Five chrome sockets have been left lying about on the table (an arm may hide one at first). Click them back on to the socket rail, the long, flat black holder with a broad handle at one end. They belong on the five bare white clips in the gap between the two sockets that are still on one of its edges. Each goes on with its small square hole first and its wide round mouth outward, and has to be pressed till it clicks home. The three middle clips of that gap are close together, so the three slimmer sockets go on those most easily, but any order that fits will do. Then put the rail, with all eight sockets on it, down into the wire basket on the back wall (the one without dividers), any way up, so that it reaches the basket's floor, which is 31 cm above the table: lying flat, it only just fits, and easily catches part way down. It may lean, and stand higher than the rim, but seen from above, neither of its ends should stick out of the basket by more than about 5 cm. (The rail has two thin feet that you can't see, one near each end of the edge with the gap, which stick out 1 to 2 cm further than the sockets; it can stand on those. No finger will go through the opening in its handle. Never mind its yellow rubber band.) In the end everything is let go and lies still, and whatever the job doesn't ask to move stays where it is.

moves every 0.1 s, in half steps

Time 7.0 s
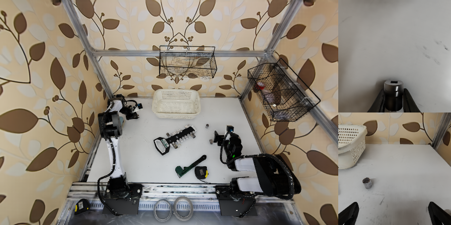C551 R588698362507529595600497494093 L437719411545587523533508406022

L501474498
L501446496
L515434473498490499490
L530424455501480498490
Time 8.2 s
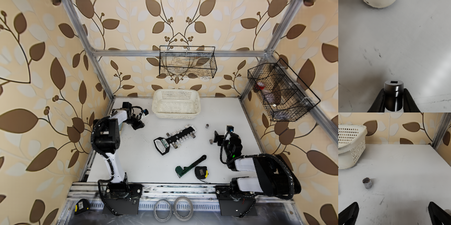C551 R588698362507529595600497494093 L451711385538589526558499419022

L538442462517456499490
L537444464517456499490
L536448463517454499490
L534450461515452499490
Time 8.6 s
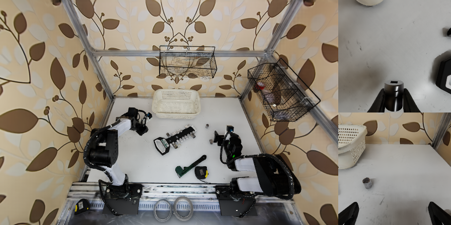C551 R588698362507529595600497494093 L460708372530589533573501432022

L533454458515452499490
L533458458516452497490
L533462458516452497490
L533464458514452496490
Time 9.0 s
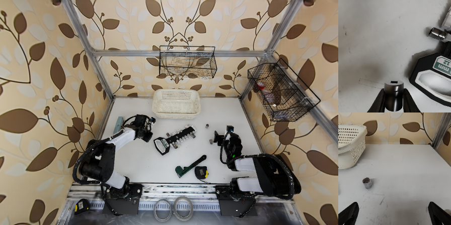C551 R588698362507529595600497494093 L467706362523590538583502444022

L534468456514450496490
L532472454514448496490
L529478451512448496490
L527480450512446496490
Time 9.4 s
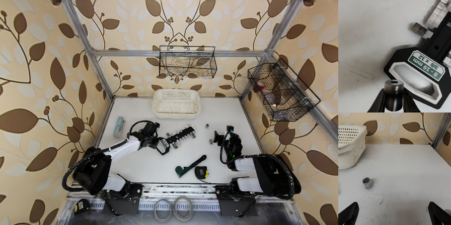C551 R588698362507529595600497494093 L475706351516589542591503458022

L524482449512444496490
L522484446510444495490
L521484444510444495490
L519486443510444495490
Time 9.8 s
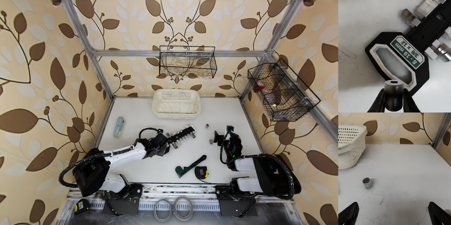C551 R588698362507529595600497494093 L484706338508589545597503478022

L520486446509444497490
L522488446509444497490
L527488450512442496490
L523486457512448496490
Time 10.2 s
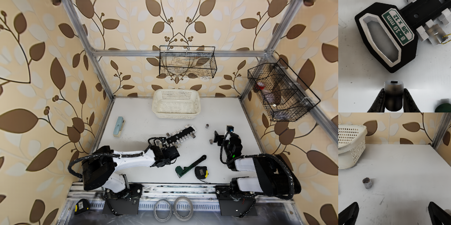C551 R588698362507529595600497494093 L490709325498590544600504497022

L513500473512456496490
L502510488512464496490
L496510501513472498490
L497510509513482498490
